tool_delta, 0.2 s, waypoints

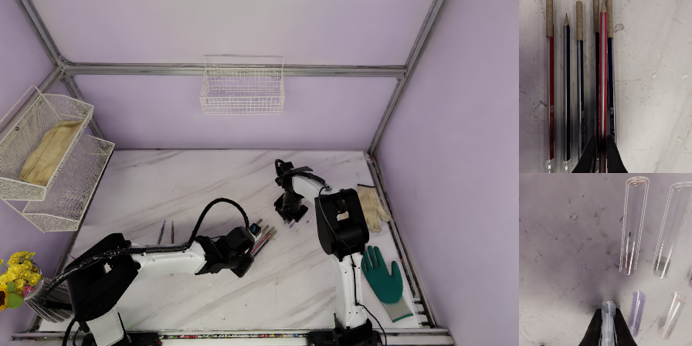R 115 892 512, -3 100 -1, 77 2 -64, 10. L -35 870 357, 32 88 35, 75 -1 -66, 6. Camera 906, 1 78 63, 100 -1 0

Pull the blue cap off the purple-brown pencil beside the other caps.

R493492460499500500525 L500504502502502498505
